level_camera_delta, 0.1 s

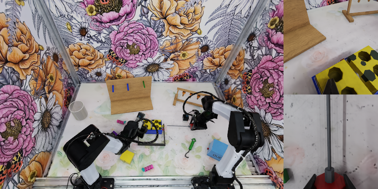R 324 845 455, -35 94 1, 4 0 100, 36. L 12 807 457, 47 42 77, 85 0 -52, 0. Camera 880, 0 76 65, 100 0 0

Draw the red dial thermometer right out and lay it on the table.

R502497492499499500497 L497511496496501503500
